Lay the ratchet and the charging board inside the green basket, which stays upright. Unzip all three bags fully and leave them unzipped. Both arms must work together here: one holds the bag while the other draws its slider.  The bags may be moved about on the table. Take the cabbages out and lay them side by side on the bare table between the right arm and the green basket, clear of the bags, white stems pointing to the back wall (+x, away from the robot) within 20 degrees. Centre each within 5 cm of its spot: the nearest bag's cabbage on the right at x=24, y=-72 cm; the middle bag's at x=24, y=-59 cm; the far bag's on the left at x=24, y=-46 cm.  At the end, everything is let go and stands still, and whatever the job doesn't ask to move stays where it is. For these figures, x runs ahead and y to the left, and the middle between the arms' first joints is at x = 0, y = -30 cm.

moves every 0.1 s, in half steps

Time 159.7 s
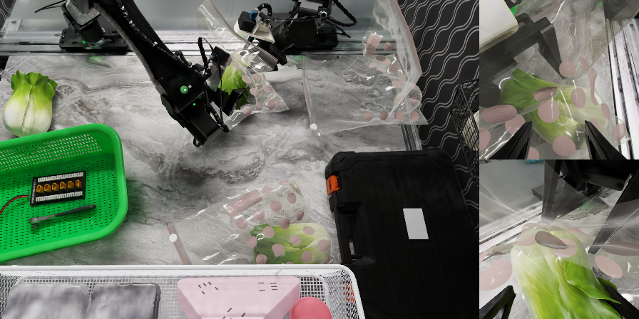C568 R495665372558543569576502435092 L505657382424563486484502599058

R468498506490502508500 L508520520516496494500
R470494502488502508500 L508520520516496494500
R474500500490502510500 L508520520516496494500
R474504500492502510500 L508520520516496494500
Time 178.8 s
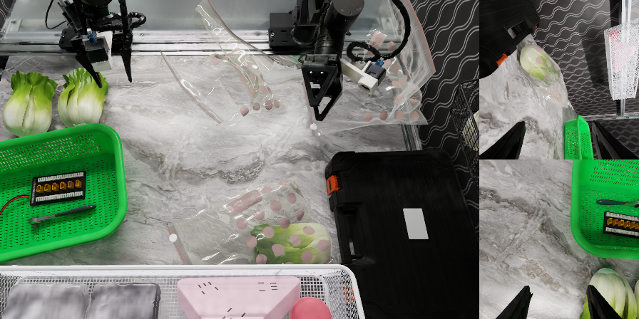C568 R437635349510580441404492472059 L540633330478522405462408487073

R566512484510474506500
R564514486510472506492
R568512486512470508492
R582512482512466508495
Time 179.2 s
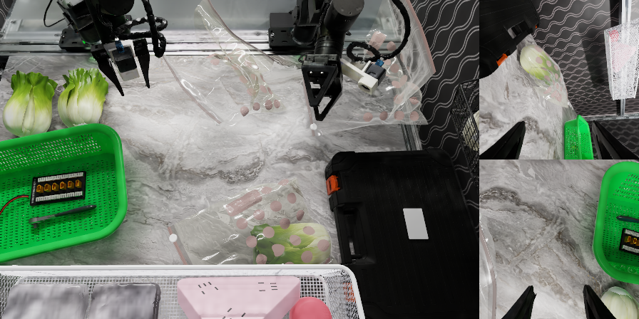C568 R449634344517582445409491459051 L540633330478522405462408487073

R564516490512472508500
R560520494512472510491
R564520492512470510492
R578518486514466510495
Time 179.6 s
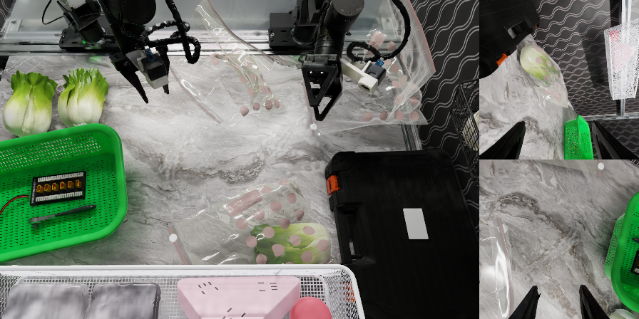C568 R460634340523583449416491447043 L540633330478522405462408487073

R556524496514472510500
R554528500516472512491
R558526500516470514492
R576524492518466514495
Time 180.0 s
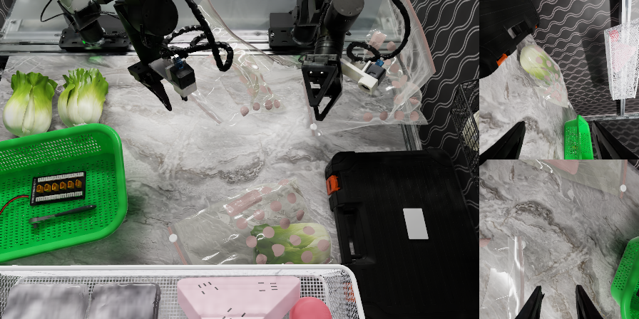C568 R472633335528584454424490436035 L540633330478522405462408487073

R554530500516472512500
R550536504518470514492
R552536506520468516492
R574530496520462516495
